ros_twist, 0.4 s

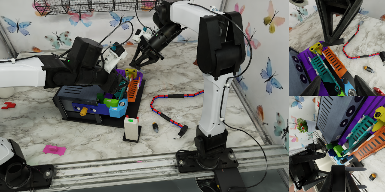R 301 -95 220, -17 74 -65, 24 -61 -76, 23. L 244 -34 206, 52 -61 -59, -79 -61 -7, 59. Camera -307 -70 685, 69 -6 -72, -10 -100 -1

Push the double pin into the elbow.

right_twist: {linear: {x: 0.000, y: 0.000, z: 0.000}, angular: {x: 0.00, y: 0.00, z: 0.01}}
right_gripper: {position: 0.000}
left_twist: {linear: {x: 0.029, y: 0.004, z: 0.042}, angular: {x: -0.27, y: 0.03, z: 0.03}}
left_gripper: {position: 0.064}
